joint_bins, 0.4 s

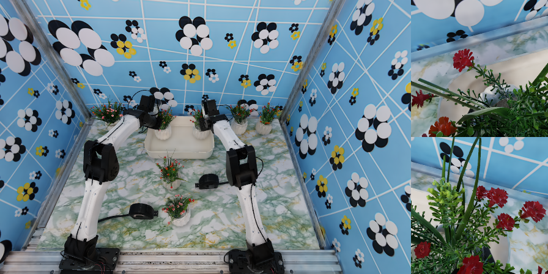R joints 18 146 132 -34 3 -1, 623 -114 82, 65 15 -75, 29 -96 6, 13. L joints -14 146 134 -42 -3 1, 616 155 78, 58 -9 -81, -23 -97 -5, 15. Camera -101 -96 873, 62 -1 -78, 2 -100 3

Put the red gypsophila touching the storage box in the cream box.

128 128 128 128 128 128 0 128 129 129 128 128 128 0
